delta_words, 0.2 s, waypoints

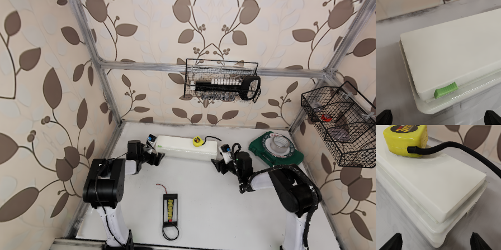R 166 811 550, -56 37 74, 80 0 60, 66. L -167 809 586, 43 55 72, 86 -1 -51, 91. Camera 872, 1 72 70, 100 -1 0

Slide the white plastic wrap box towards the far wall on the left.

R left 11 down 6 away 20 tipnear 1 cw 1 open 1 L right 20 down 2 away 16 cw 1 open 1
